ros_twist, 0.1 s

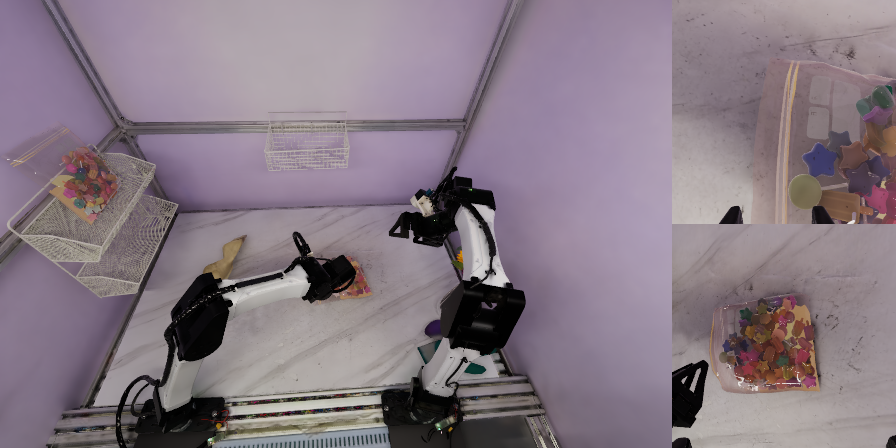R 377 -289 250, 33 51 -79, 13 -86 -50, 92. L 328 -19 95, 59 17 -79, 36 -93 7, 31. Camera -116 -64 842, 67 -3 -74, -3 -100 2

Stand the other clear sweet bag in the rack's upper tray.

right_twist: {linear: {x: 0.000, y: 0.000, z: 0.000}, angular: {x: 0.00, y: 0.00, z: 0.00}}
right_gripper: {position: 0.092}
left_twist: {linear: {x: -0.002, y: -0.002, z: -0.035}, angular: {x: 0.00, y: 0.00, z: 0.00}}
left_gripper: {position: 0.030}
